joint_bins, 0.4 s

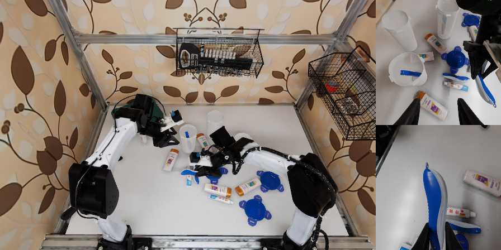R joints 37 105 71 -31 -40 -52, 261 30 101, -14 71 -69, 99 16 -3, 20. L joints -12 98 89 -59 42 55, 357 121 215, 15 -71 -69, -97 -24 4, 48. Camera -119 61 887, 63 1 -78, 0 -100 -1

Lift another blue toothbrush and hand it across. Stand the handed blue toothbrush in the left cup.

119 135 130 142 109 131 35 136 104 83 148 147 134 129
